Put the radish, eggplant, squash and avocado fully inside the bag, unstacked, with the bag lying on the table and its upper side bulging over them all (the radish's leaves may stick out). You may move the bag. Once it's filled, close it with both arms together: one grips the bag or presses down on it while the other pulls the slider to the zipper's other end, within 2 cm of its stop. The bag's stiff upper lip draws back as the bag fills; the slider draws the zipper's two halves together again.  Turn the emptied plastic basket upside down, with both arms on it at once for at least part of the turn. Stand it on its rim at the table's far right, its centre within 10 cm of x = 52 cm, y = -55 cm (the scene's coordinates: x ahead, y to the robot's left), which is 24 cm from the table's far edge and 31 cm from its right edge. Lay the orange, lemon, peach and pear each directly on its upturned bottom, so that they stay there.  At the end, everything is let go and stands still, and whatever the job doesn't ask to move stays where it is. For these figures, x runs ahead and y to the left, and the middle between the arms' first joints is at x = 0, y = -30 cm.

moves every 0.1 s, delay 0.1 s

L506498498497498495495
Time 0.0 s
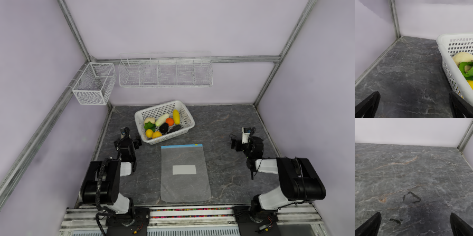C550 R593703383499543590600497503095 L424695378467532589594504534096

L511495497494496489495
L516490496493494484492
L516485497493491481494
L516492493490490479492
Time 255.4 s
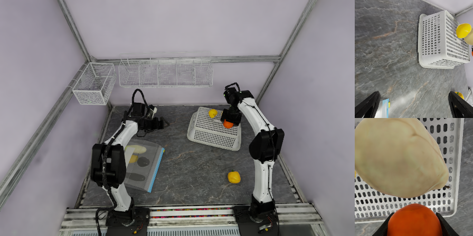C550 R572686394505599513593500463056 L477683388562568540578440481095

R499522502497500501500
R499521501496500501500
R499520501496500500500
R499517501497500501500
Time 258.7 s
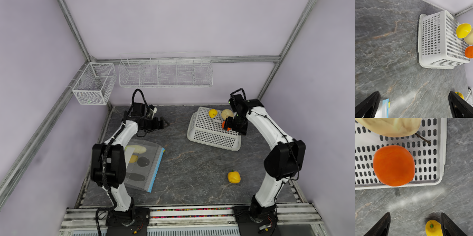C550 R573682376504598517594502466072 L477683388562568540578440481095

R496507479508499498500
R496502477510499498500
R496503478511500498500
R496507475509500498500
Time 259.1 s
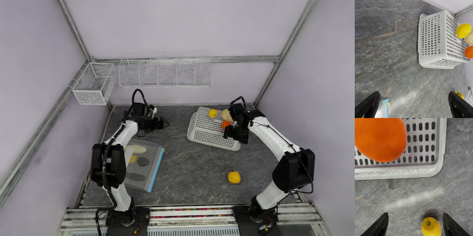C550 R573686364505598520595502469075 L477683388562568540578440481095

R496509474508500498505
R496509473508500498505
R497510473508501498500
R497509472508501498500
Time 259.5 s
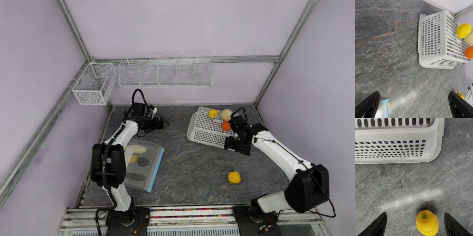C550 R573690350506597523596501472079 L477683388562568540578440481095

R497509472508501498500
R497510472508501498500
R498510471507501498506
R499511471507502498506
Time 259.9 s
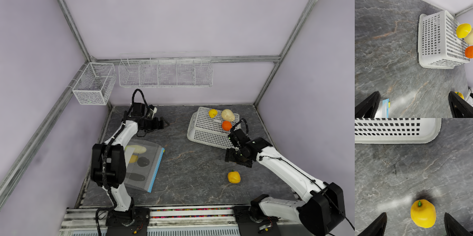C550 R573694337506596527597501475082 L477683388562568540578440481095

R499510473506503498500
R500507483505503498500
R501505486504504498500
R502506487503504498500
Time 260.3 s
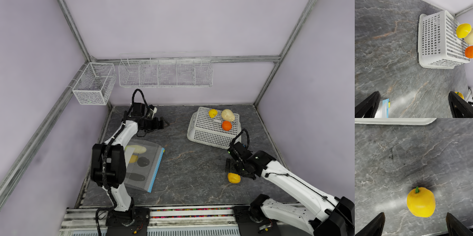C550 R572697329506595530597501477085 L477683388562568540578440481095

R502506486503503497500
R502505488503503497500
R502504491503503497500
R503504493502503497500
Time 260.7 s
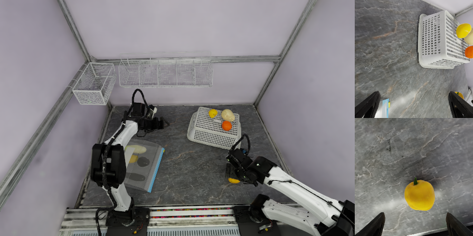C550 R572698323506595532597501478085 L477683388562568540578440481095

R503503494502504498500
R503503495502503498500
R502503495503503497500
R502503496503502497500
